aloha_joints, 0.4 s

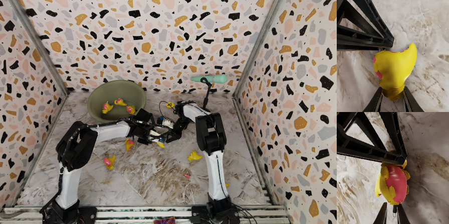R joints 15 132 100 -68 -36 -61, 360 -106 29, -28 53 -80, 90 -16 -41, 14. L joints -38 120 82 -23 12 74, 369 -30 32, 25 -46 -85, -85 33 -42, 29. Camera -161 -72 876, 65 -4 -76, -2 -100 3
[-0.663, 2.101, 1.430, -0.393, 0.218, 1.299, 0.31, 0.268, 2.299, 1.737, -1.179, -0.625, -1.073, 0.15]

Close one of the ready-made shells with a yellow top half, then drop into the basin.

[-0.661, 2.071, 1.478, -0.559, 0.194, 1.269, 0.00, 0.158, 2.051, 1.546, -1.077, -0.508, -0.897, 0.15]
